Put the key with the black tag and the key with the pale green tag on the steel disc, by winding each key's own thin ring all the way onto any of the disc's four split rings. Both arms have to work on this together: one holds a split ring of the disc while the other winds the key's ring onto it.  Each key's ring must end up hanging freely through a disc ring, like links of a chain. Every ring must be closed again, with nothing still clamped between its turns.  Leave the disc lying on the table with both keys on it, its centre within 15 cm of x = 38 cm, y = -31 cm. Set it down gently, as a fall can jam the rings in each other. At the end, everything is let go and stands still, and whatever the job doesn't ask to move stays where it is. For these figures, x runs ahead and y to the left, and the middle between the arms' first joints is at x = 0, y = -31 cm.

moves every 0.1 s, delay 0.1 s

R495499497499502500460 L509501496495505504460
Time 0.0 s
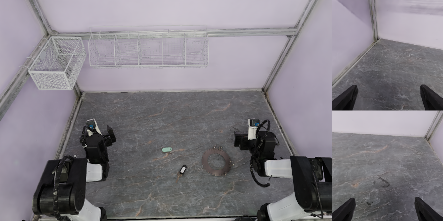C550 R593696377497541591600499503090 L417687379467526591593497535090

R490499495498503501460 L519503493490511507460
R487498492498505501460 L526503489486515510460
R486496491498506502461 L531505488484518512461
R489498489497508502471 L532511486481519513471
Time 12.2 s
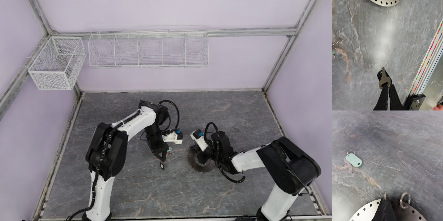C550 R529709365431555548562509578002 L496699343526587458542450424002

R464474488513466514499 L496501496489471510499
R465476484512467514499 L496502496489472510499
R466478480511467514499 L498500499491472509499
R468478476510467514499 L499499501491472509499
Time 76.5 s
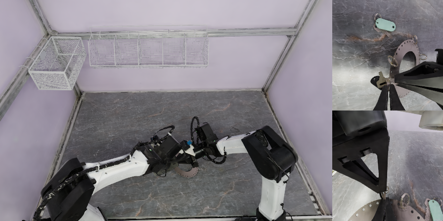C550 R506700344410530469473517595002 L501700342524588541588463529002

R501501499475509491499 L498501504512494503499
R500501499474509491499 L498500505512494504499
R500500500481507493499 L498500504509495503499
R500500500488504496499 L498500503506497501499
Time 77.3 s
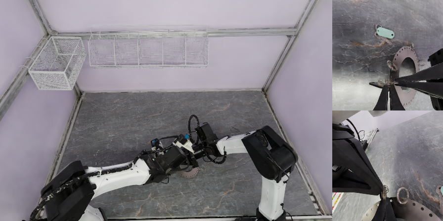C550 R507700343410530469483542589002 L501700342519583552588463528002

L498501501
L498501501
L498501501
L498501501
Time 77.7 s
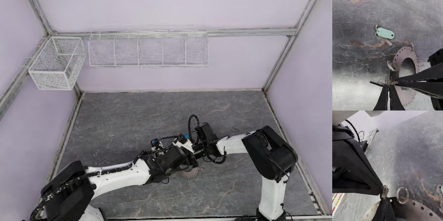C550 R507700344410530470484543589002 L501700342519583552588462528002

L499501500
L499501500
R500502498
R500502498
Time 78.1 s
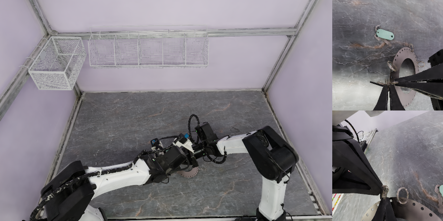C550 R506700344410531470485542590002 L501699343518583553588462528002

R500502498
R500502498
R500502498
R501502498
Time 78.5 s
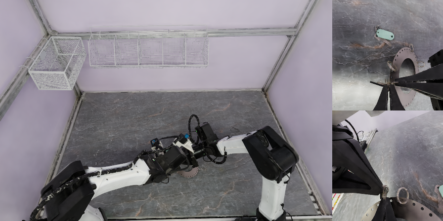C550 R507700344409530470485541590002 L501699343518583553588462528002

R501502499
R501502499
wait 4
R500501499493502498499 L500501501502500500499
R500501499487504496499 L500501502504500499499
R500501499482506495499 L500501502506499500499
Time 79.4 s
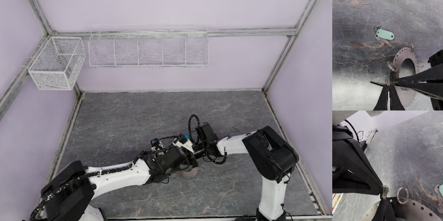C550 R507701344410531471488546588002 L501700343519582554588461528002

R500499499479506494499 L500500503507498501499
R500498499478507495499 L499499504508498502499
R499498500477507495499 L498498506509497502499
R499497500483505496499 L498499506507497502499
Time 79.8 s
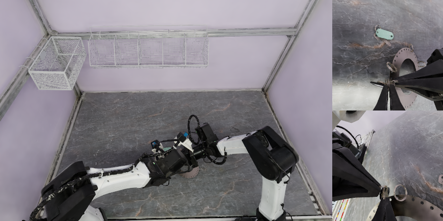C550 R507701343410531471496561579002 L502701342518580557588461526002

R499497500488503498499 L498498506505497502499
R499497500493501500499 L497498505504498501499
R499496500496500501499 L498498505504498501499
R499497500497500501499 L498498505503498501499
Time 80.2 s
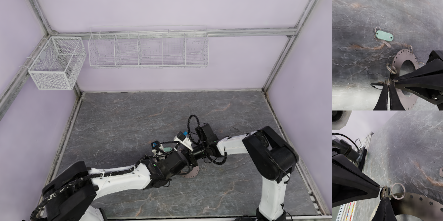C550 R507702343409532472500567574002 L501701342517579559588461526002

R499497499 L498498504503498501499
R499497499 L498498504502498501499
R499497499 L498498504
R499497499 L498498503
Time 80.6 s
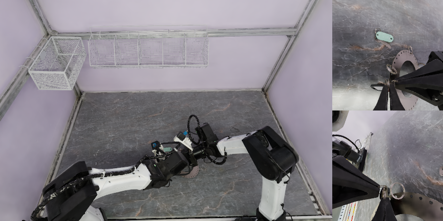C550 R507702343409532472501568573002 L501701343517578560589462526002

R499497499 L499498503
R499497499 L499499502
R499498499 L499499502
R500498499 L499499502
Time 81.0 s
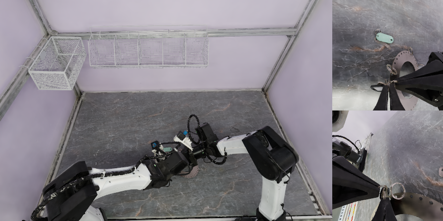C550 R507701344409531472501568573002 L501700343516578561588461526002

R500498498
R500498498
R500499498
R500499498
R500499498
R500499498
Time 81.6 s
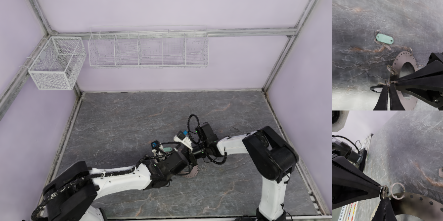C550 R507701344409531472501568573002 L501700343516578561588461526002

hold
hold
hold
hold
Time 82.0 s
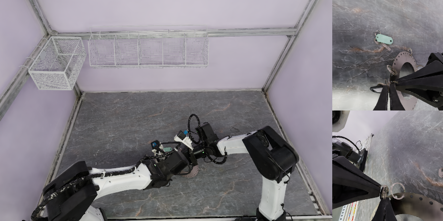C550 R507701344409531472500568573002 L501700344516578561588461526002

R500500499495501499499 L502500501507498501499
R500500499490503497499 L503499501514496503499
R500500499485505496499 L502500500520494506499
R500500499481506495499 L501500500523493506499
R499500498485505496499 L500500501517495503499
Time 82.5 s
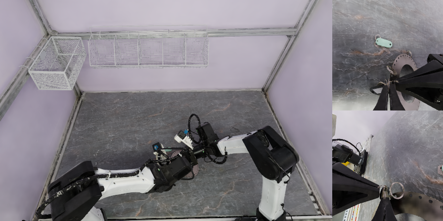C550 R508701344409530473505574567002 L502700344508569572590463525002

R499500497489503497499 L500500501510497501499
R499501497493501499499 L499500500505498499499
R499501496495500499499 L500501499503499499499
R499502495496500499499 L500501498
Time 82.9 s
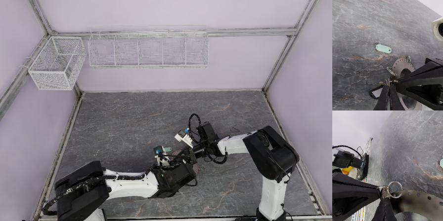C550 R508700344408529472506580560002 L501698345505562578589462525002

R499504498 L500504496
R499504498 L500504496
R499504498 L500504496
R500504498 L500504496
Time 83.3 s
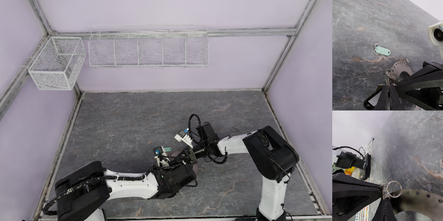C550 R507700344408529472507581558002 L501699345505561579589461524002

R500503499 L500503497
R500503500 L500502498
R500502501 L500502499
L501502499
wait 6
